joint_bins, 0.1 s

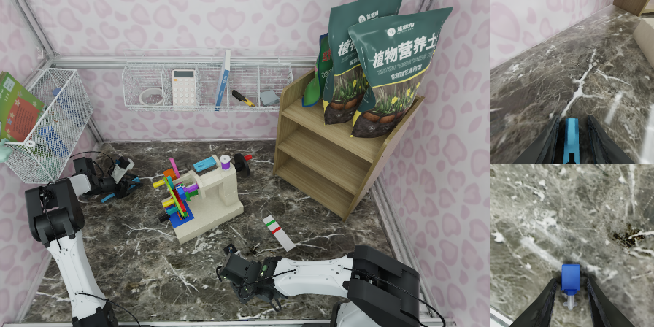R joints 67 85 39 -24 12 29, 143 -49 15, 30 23 -93, 59 -81 -1, 44. L joints 22 137 93 -20 54 60, 522 362 15, 54 -66 -52, -78 -62 -1, 39. Camera -122 -55 879, 64 0 -77, -1 -100 -1

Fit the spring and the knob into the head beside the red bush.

128 128 129 127 128 127 0 128 128 128 128 128 128 0
